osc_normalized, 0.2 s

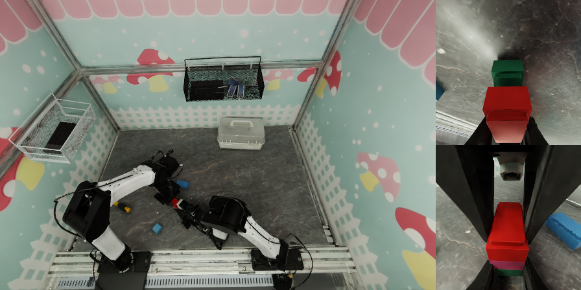R 216 111 24, 58 79 -19, 81 -59 -1, 31. L 231 130 63, -14 -18 -97, 78 -63 0, 31. Camera -100 -79 898, 62 0 -79, -1 -100 -1

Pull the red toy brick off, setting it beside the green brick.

[0.000, 0.000, 0.000, 0.004, -0.005, -0.005, 1.00, 0.003, -0.001, 0.025, 0.000, 0.000, 0.000, 1.00]
